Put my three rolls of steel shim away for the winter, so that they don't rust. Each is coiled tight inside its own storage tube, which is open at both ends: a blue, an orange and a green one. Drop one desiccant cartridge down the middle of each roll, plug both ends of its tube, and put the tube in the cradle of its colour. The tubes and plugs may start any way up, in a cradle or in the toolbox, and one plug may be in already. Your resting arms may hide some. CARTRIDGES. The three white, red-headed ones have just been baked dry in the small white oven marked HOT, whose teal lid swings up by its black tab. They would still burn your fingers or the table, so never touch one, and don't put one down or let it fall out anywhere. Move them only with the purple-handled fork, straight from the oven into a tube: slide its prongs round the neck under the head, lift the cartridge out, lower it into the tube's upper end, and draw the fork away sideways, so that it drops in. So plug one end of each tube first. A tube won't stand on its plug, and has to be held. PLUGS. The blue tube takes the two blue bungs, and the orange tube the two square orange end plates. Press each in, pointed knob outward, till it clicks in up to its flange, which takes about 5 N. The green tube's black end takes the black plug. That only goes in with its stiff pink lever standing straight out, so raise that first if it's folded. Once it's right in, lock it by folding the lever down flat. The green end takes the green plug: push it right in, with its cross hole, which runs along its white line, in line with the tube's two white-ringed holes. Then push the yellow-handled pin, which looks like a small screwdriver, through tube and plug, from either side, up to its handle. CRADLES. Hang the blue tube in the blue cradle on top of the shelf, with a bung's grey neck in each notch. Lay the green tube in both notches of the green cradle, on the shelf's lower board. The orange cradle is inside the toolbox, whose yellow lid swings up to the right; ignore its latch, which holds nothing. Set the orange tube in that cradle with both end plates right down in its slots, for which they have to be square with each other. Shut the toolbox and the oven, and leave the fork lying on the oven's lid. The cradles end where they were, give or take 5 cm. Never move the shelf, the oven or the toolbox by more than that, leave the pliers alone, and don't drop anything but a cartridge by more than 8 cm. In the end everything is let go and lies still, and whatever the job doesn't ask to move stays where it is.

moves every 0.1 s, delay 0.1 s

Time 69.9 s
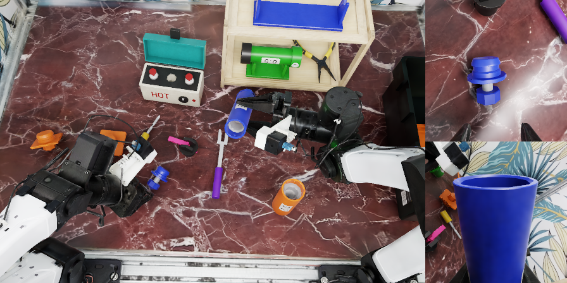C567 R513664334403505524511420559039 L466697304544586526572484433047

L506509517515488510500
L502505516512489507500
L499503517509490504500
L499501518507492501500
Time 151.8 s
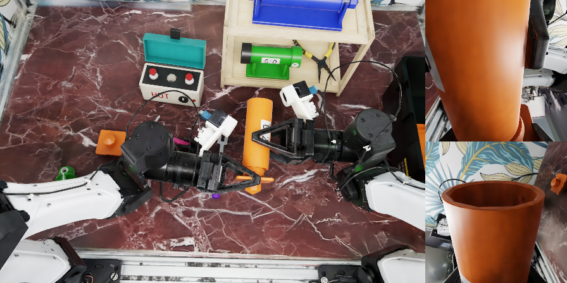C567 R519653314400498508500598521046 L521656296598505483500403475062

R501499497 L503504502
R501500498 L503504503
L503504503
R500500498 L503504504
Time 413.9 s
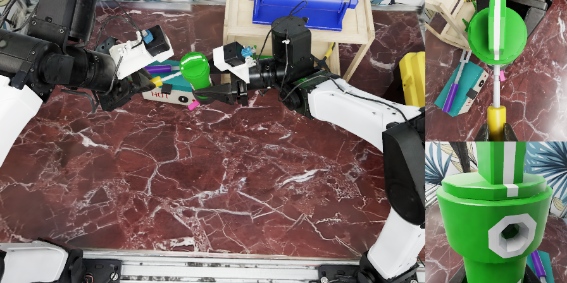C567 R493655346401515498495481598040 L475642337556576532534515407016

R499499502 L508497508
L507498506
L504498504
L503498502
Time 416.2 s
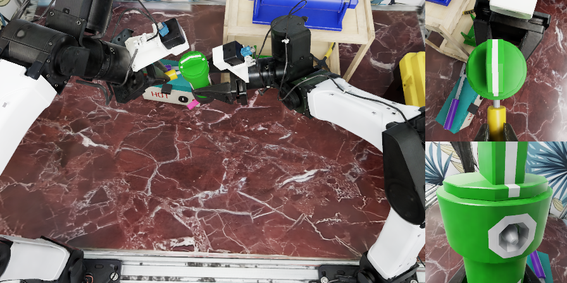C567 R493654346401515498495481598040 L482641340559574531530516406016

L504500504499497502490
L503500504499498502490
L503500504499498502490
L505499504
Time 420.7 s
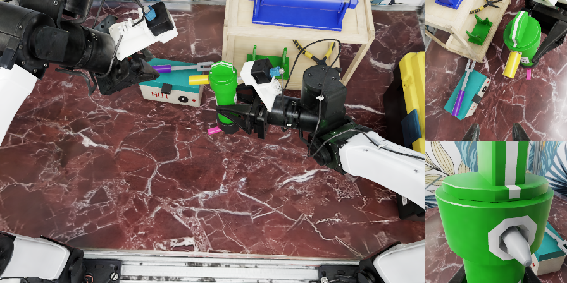C567 R506658337408518534536513592040 L477631338557576532531515406032

R517509506482523508490 L499497499
R518508508483523509490
R518508508484523510490
R518508510485523511490
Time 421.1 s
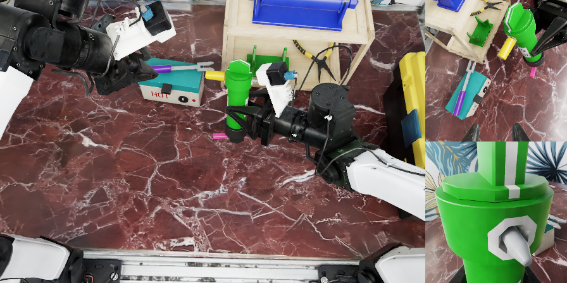C567 R512661338415520549553531579040 L477630337557575532531516406032

R518508510485523512490
R519506511486524513490
R519505512487524513490
R520504513488524514490
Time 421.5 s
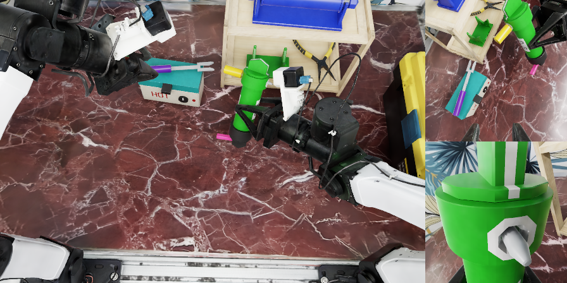C567 R518664339425521562563549560040 L477630337557575532531516406032

R520504513488523515490
R521505513489524516490
R520504513489524516490
R520503513491523517490
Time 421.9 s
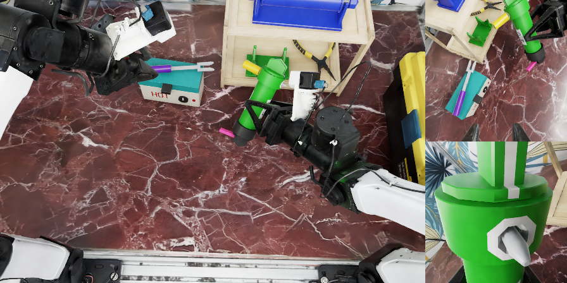C567 R523666341436521574566564539040 L477630337557575532531516406032

R520502514491524518490
R521504514492524518490
R520506514492524518490
R520509514492524518490
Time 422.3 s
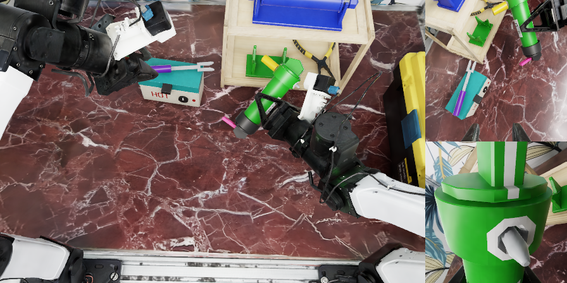C567 R528666345449519584561577520040 L477630337557575532531516406032

R521512514492524518490
R520512513493524519490
R520512513494524519490
R519512512496524519490
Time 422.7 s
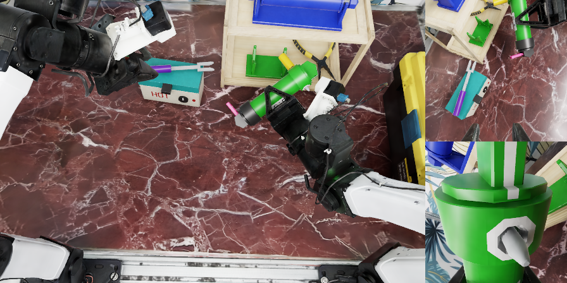C567 R533668348464518591549587502040 L477630337557575532531516406032

R520511512497524520490
R519510512498524520490
R518508512499524521490
R516508512501524521490
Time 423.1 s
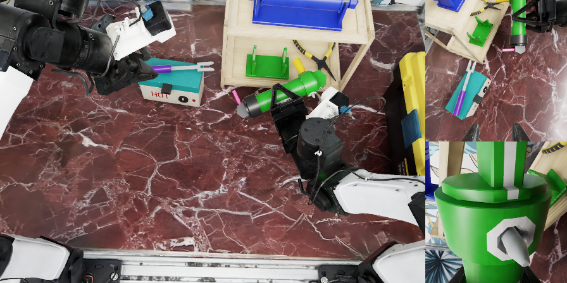C567 R538672351480518596532594489040 L477630337557575532531516406032

R515507513502525522490
R513505514504524521490
R512504515504523520490
R509502520504518515490
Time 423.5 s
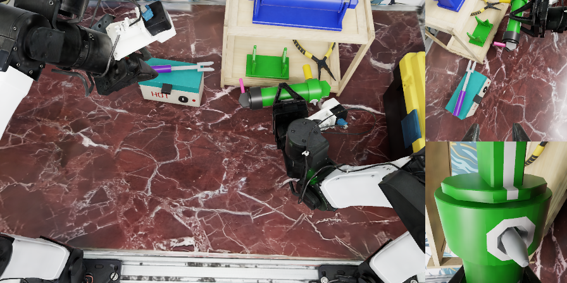C567 R541676355496516599512598484040 L477630337557575532531516406032

R507502524504514511490
R504501528503510506490
R503503530502507503490
R502504531501506501490
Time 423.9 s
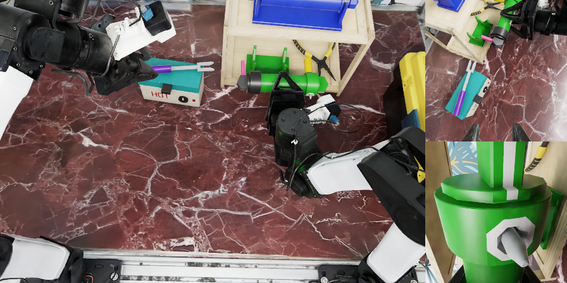C567 R541675362504512599499599488040 L477630337557575532531516406032

R499508531499504499490
R496511530498502498490
R495514530497502497490
R495516529496502496490
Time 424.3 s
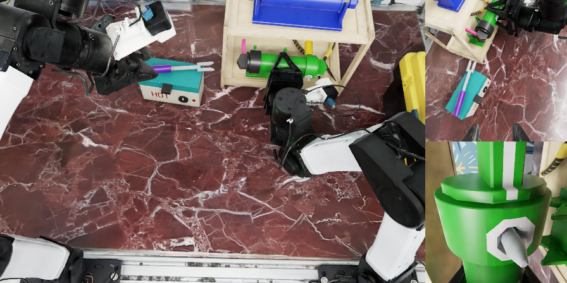C567 R540672373507509599496600491040 L477630337557575532531516406032

R495518530496501496490
R496519528495501496490
R497520525495501496490
R497521520495501496490
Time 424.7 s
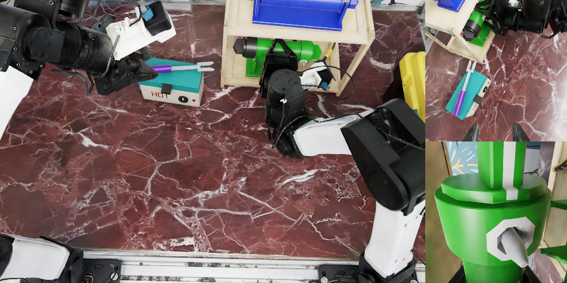C567 R539672382507509599495600492040 L477630337557575532531516406032

R498521512496501496490
R499522510496502496490
R500521510496502496490
R500519511497502496490
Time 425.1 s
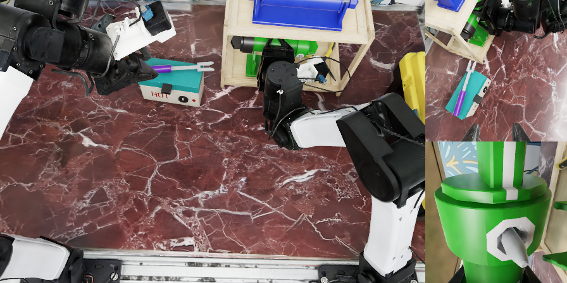C567 R538673386506510599496599490040 L477630337557575532531516406032

R501517511497502496490
R501518511497502496490
R500519511497502496490
R500519509497502496490
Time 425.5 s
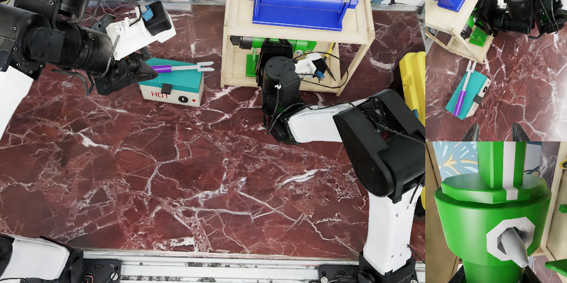C567 R538673389506510599495599490040 L477630337557575532531516406032

R501519505497502496490
R502517503497502496490
R502516502497502496490
R502516502497502496490
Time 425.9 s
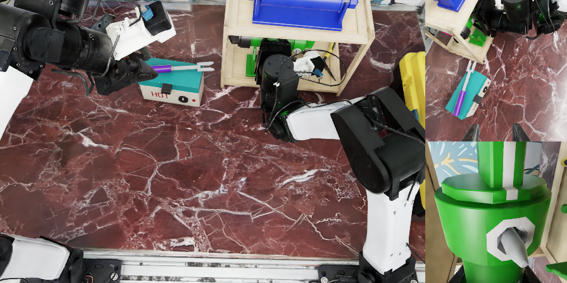C567 R537674391506510599496599490040 L477630337557575532531516406032

R503516502497502496490
R503514502498502496490
R503509501498502497490
R503503501
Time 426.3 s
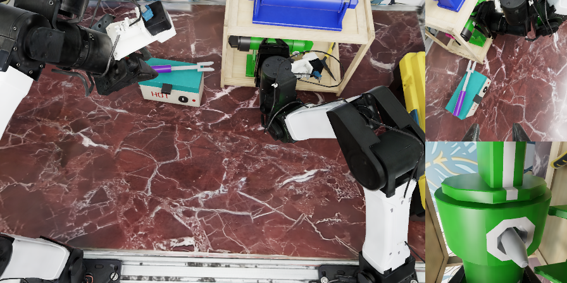C567 R537678391506513599498599487040 L477630337557575532531516406032

R502498501
R501497501
hold
hold
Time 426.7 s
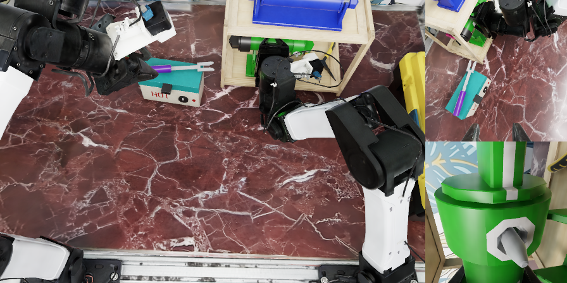C567 R537678391508513599499599487040 L477630337557575532531516406032

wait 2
R500503499
R501507499501501501490
R501511499
R501514499
R501509498
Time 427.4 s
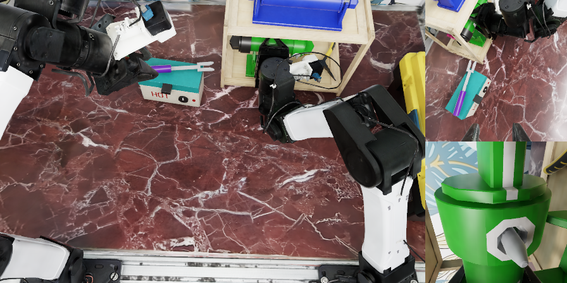C567 R538681391509513599500599487040 L477630337557575532531516406032

R501503498
R501501498
R501505498
R501509498
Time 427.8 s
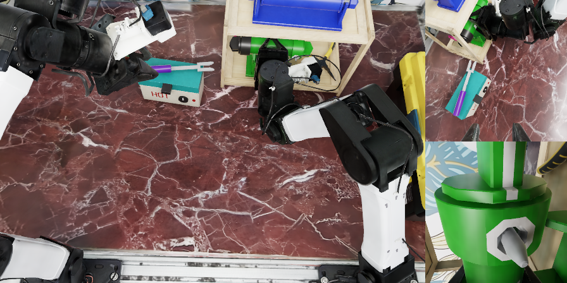C567 R538682392509513599499599487040 L477630337557575532531516406032

R501512498
R501512498
R501510498
R501509498
